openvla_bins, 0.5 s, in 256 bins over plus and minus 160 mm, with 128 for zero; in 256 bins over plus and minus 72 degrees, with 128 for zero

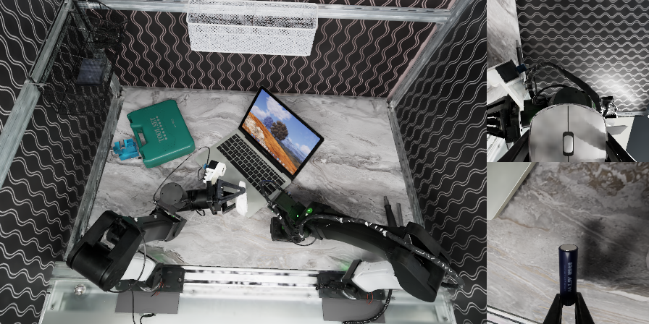R 109 232 959, -28 39 88, 96 13 25, 13. L -7 93 834, 99 -11 -3, -7 -48 -87, 57. Camera 989, 2 -47 -88

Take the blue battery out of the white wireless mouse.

128 131 134 128 128 128 22 128 128 128 128 128 128 130
